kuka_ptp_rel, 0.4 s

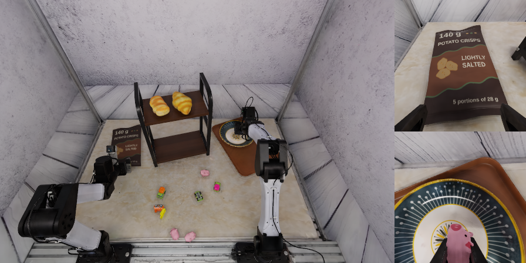R joints 0 135 106 -22 -1 2, 605 -310 68, 64 1 -77, -4 -100 -4, 20. L joints 2 89 25 34 -5 -1, 388 333 86, 87 11 -48, 11 -99 -4, 87. Camera -130 -59 886, 66 0 -75, -1 -100 -1

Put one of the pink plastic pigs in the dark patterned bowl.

R: PTP_REL {A1 -0.85, A2 5.71, A3 8.66, A4 -4.79, A5 -0.22, A6 -2.83}
R: GRIP(16.5)
